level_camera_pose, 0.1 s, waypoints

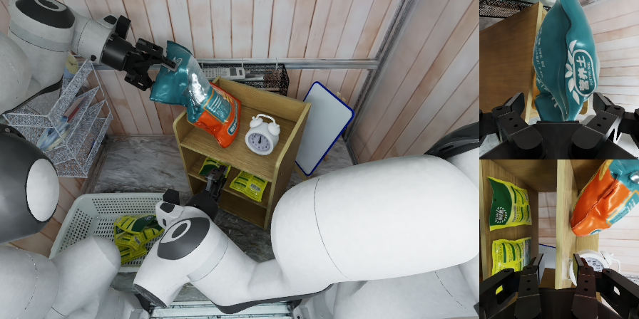R -45 559 395, 32 23 92, 9 -97 21, 36. L -189 396 597, 84 55 0, 54 -83 -17, 85. Camera 890, 0 78 63, 100 0 0
R489640349532523592509403521036 L453599399584555500554417483085

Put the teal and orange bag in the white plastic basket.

R494632348533527590512404525036 L453599399584555500554417483045
